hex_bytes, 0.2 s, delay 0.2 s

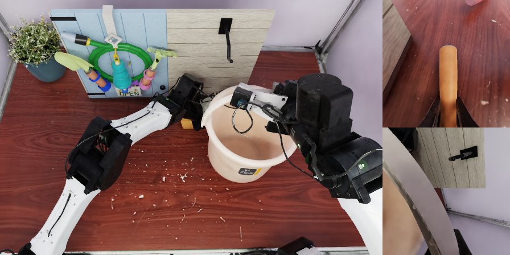R 204 497 334, -6 52 85, 21 -83 52, 13. L 128 846 459, 75 64 18, 23 0 -97, 19. Camera 861, 5 90 44, 100 -5 0

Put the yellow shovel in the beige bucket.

800800800800800800FFF6B38BF64884E7EE797FFF
